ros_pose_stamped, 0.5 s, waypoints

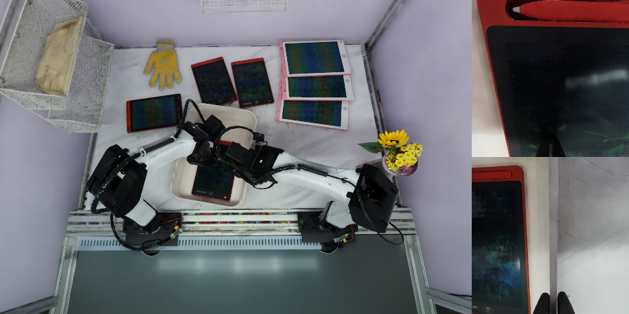R 170 -30 82, 22 11 -97, -18 -97 -16, 5. L 217 119 25, -1 -4 -100, -17 -98 4, 1. Camera -45 4 911, 30 1 -95, -1 -100 -1
right_pose: {position: {x: 0.1697, y: -0.0305, z: 0.0822}, orientation: {x: -0.987, y: 0.099, z: -0.106, w: 0.069}}
right_gripper: {position: 0.0048}
left_pose: {position: {x: 0.2167, y: 0.1189, z: 0.0249}, orientation: {x: 0.996, y: -0.086, z: -0.006, w: 0.019}}
left_gripper: {position: 0.0013}

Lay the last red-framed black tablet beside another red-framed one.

right_pose: {position: {x: 0.1748, y: -0.0361, z: 0.0673}, orientation: {x: -0.985, y: 0.124, z: -0.105, w: 0.052}}
right_gripper: {position: 0.0005}
left_pose: {position: {x: 0.2337, y: 0.1132, z: 0.0538}, orientation: {x: 0.991, y: -0.089, z: -0.013, w: 0.095}}
left_gripper: {position: 0.0012}
